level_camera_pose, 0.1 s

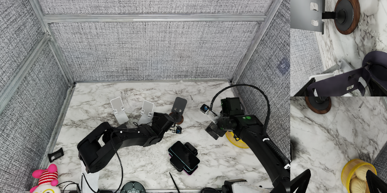R 335 727 438, -1 86 52, 68 -37 64, 91. L 73 803 499, 15 61 78, -12 79 -60, 83. Camera 896, 0 77 64, 100 1 0
R584682359499586552568463564091 L518701375515561578488579440083

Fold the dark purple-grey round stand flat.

R584682359499585552568463563092 L518700376514560579490580441066
